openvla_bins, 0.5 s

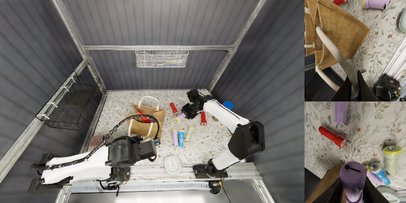R 241 102 763, -21 44 87, 59 77 -25, 36. L -67 226 564, 9 7 99, 27 96 -10, 10. Camera 796, 0 -63 -78

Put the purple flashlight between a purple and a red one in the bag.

93 103 86 176 91 97 0 128 128 128 128 128 128 0
